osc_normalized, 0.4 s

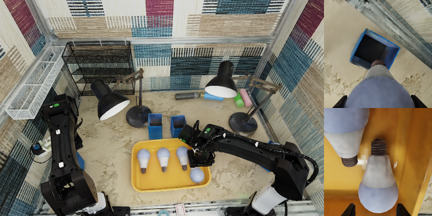R 183 -85 104, 3 0 -100, 11 -99 1, 44. L 201 448 227, -1 37 -93, 74 63 24, 65. Camera -163 71 886, 65 0 -76, 1 -100 0

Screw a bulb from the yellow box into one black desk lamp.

[0.166, 0.003, -0.159, 0.012, -0.126, 0.000, 0.23, -0.090, 0.049, -0.026, -0.085, -0.204, 0.077, -0.16]
